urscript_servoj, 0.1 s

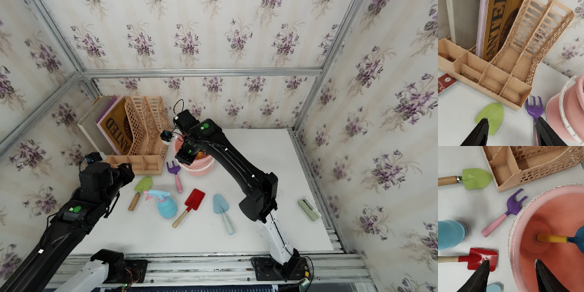R joints 42 129 141 -73 -8 -25, 369 72 224, 26 43 -86, 93 -36 10, 49. L joints -10 50 43 -23 -17 -35, 305 299 228, 87 15 -48, 35 -86 36, 50. Camera -61 -65 795, 65 -1 -76, -1 -100 0
servoj([0.7407, 2.2530, 2.4583, -1.2794, -0.1408, -0.4419]) # right
rq_move(116) # right
servoj([-0.1790, 0.8717, 0.7436, -0.3961, -0.3054, -0.6048]) # left
rq_move(112) # left

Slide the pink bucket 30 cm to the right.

servoj([0.7386, 2.2476, 2.4526, -1.2805, -0.1376, -0.4497]) # right
rq_move(113) # right
rq_move(114) # left
